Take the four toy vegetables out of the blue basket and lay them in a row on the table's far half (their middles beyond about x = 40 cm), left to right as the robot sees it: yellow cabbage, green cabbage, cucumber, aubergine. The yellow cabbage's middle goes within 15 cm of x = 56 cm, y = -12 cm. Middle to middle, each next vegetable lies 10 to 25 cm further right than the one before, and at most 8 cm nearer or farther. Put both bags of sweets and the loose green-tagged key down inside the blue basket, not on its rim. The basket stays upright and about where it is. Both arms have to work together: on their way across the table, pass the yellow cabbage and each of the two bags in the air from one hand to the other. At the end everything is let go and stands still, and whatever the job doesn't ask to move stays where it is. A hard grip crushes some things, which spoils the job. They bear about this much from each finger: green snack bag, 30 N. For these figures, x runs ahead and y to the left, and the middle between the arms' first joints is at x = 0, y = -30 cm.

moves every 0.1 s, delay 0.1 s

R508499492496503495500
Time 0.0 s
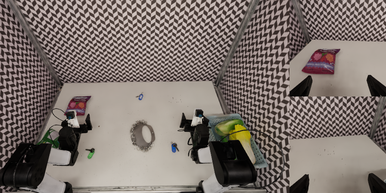C550 R561693377504517598600502495093 L406693376491515598600499510094

R517499484492505491500
R526497476487507487500
R533498471484509484500
R535508468478510482500
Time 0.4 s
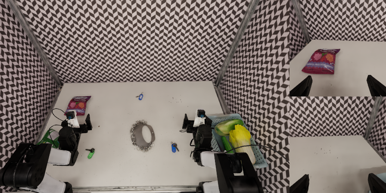C550 R565689373509520598600495492093 L406693376491515598600499510094

R535516466474510482500
R536519464471509483500
R537513464471508484500
R526508475478505489500
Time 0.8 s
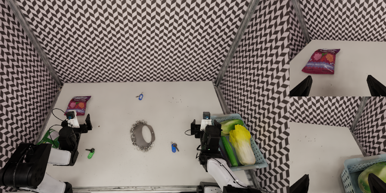C550 R576689363523535591596477485093 L406693376491515598600499510094

R524506474478504490500
R526507471476503490500
R523502475481503492500
R523497474482501493500
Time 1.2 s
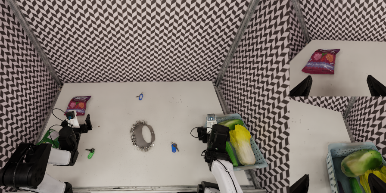C550 R585691355533550580592464484093 L406693376491515598600499510094

R523498471480500494500
R521497474483500495500
R521494473482499496500
R520496471480498497500
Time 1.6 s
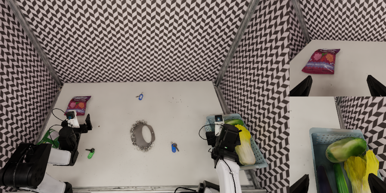C550 R594690348540560569589456487093 L406693376491515598600499510094

R519495473482498497500
R520496472482497499500
R518499472481495500500
R519497473482496501500
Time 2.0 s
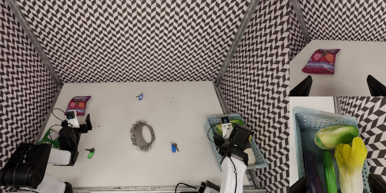C550 R602689339543570557587452492093 L406693376491515598600499510094

R510496482487495501500
R505496486490494502500
R504497487491495503500
R506495487492496503500
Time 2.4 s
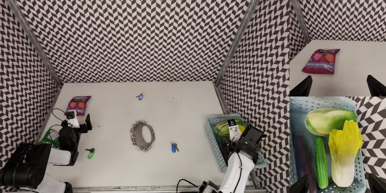C550 R608689333542577547588452499093 L406693376491515598600499510094

R506494490494496502500
R503494492495496502500
R502494493496496502500
R502494494496497502500
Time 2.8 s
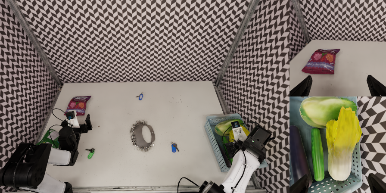C550 R611689329541581542589454503093 L406693376491515598600499510094

R503493494496497501500
R503494495496497502500
R501494496498498501500
R500494498
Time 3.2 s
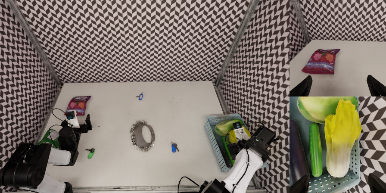C550 R613689327540583539589455506093 L406693376491515598600499510094

R498494499
R498494500
R498494500
R497494500
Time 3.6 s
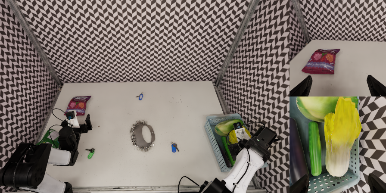C550 R613689327539583539589455507093 L406693376491515598600499510094

R498494500
R499495500
R499497500
hold
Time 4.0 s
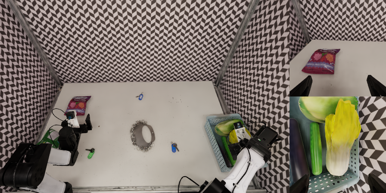C550 R613688327538584539589455508093 L406693376491515598600499510094

hold
hold
hold
hold
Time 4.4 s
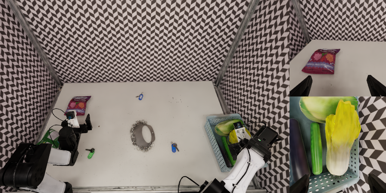C550 R612687327538583540589455508093 L406693376491515598600499510094

hold
R503512508499503495492
R507524515498507490492
R511532517497509488495
R516535514497512488500
R524529511499511490500
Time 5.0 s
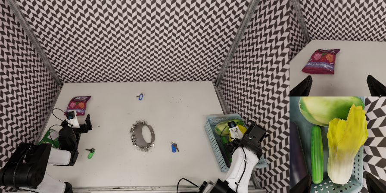C550 R612694332543582537586450509086 L406693376491515598600499510094

R527525511501509492500
R521516508502507495500
R518515507502505496500
R516515506502504497500
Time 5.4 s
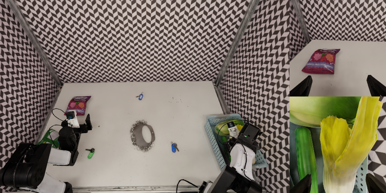C550 R617701335549580534584446505086 L406693376491515598600499510094

R515520504501503498500
R511518500500503499500
R509515500
R508513500
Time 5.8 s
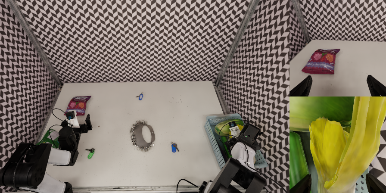C550 R620704337551579535583445503086 L406693376491515598600499510094

R507515500
R506517499
R506517499
R506517499
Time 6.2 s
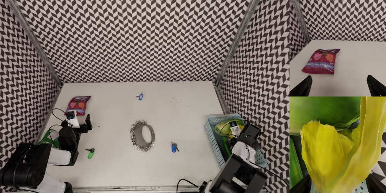C550 R623706339552578535583444502086 L406693376491515598600499510094

R504516498
R502513497
R501511496
R500510496
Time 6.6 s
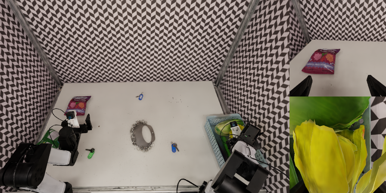C550 R624707339552578535583444501086 L406693376491515598600499510094

R500510496
R500511495
R500509496
R500506496
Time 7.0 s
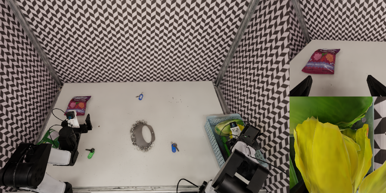C550 R624709339552578535583444502086 L406693376491515598600499510094

R501502498
R501500499
hold
hold
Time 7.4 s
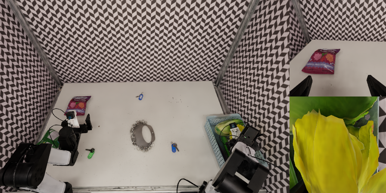C550 R624710339552578534583444502086 L406693376491515598600499510094

hold
R499500500499500500467
R499500500499500500467
R500500500499500500482
R500499500500500500487
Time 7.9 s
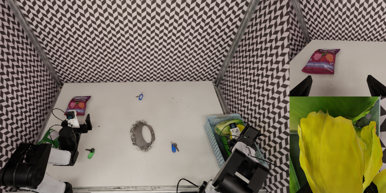C550 R624710339552578534583444502066 L406693376491515598600499510094

R500499500500500500487
R500499500500500500487
R498484501 L505498499499502497500
R496469502 L510496499498504494500
R495458502 L513494498497506492500
R493448506 L518491499497508491500
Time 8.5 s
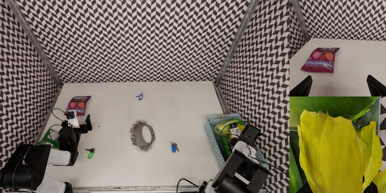C550 R623707338551580532584445503066 L407693375492517598600497509094

R488447508 L521491500497509490500
R483451507 L523493500495509489500
R487464503 L518496499496507491500
R480471504505502504490 L519495499495508490500
